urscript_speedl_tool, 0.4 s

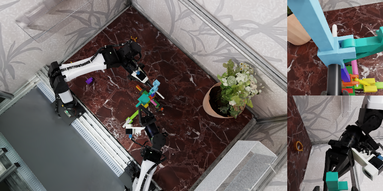R -13 890 131, -45 1 89, 10 -99 6, 32. L 16 916 268, 68 49 -54, -69 18 -71, 15. Camera 1166, 0 98 21, 100 0 0

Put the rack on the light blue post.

speedl(in_tool([0.000, 0.001, -0.017, 0.00, 0.00, 0.00]), a=5) # right
rq_move(167) # right
speedl(in_tool([0.000, 0.000, 0.000, 0.00, 0.00, 0.00]), a=5) # left
rq_move(255) # left
